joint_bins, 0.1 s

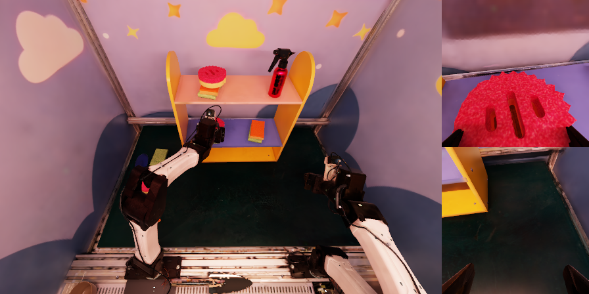R joints -7 50 37 -26 0 1, 288 -347 176, 78 -12 -62, -15 -99 0, 97. L joints -26 111 84 5 -16 -7, 539 91 213, 92 -15 -37, -16 -99 0, 84. Camera -54 62 799, 63 -1 -78, -1 -100 1

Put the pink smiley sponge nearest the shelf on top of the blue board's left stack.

128 128 128 128 128 128 252 128 128 128 127 128 127 127
